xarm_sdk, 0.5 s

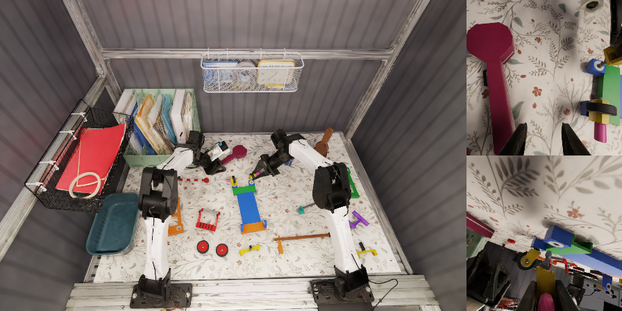R 440 -46 72, -15 71 -69, -82 -48 -31, 17. L 491 107 69, 21 -67 -72, -91 -40 10, 33. Camera -107 67 894, 63 -1 -78, -2 -100 0
right.set_servo_cartesian([440.0, -45.9, 72.1, -156.1, 41.0, -43.8])
right.set_gripper_position(165)
left.set_servo_cartesian([491.4, 106.8, 69.3, 171.8, -43.6, -60.8])
left.set_gripper_position(321)

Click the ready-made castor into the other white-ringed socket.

right.set_servo_cartesian([439.6, -45.3, 73.0, -155.7, 40.8, -43.4])
right.set_gripper_position(0)
left.set_servo_cartesian([491.5, 106.7, 69.4, 171.8, -43.6, -60.8])
left.set_gripper_position(317)
